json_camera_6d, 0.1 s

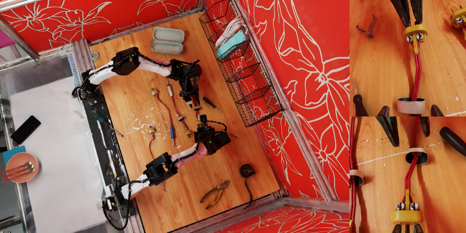R 132 50 1382, -17 -52 84, 98 -19 9, 14. L 107 -66 1422, 40 86 31, -90 32 29, 40. Camera 1400, 1 -26 -97
{"right": {"position": [0.132, 0.050, 1.382], "rotation": [-0.114, -0.835, -0.539, 0.978, -0.190, 0.087], "gripper": 0.014}, "left": {"position": [0.107, -0.066, 1.422], "rotation": [-0.151, 0.398, -0.905, -0.902, 0.319, 0.291], "gripper": 0.040}}

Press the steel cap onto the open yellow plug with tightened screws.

{"right": {"position": [0.131, 0.051, 1.382], "rotation": [-0.113, -0.835, -0.539, 0.978, -0.189, 0.089], "gripper": 0.007}, "left": {"position": [0.118, -0.053, 1.439], "rotation": [-0.129, 0.404, -0.905, -0.902, 0.333, 0.277], "gripper": 0.041}}
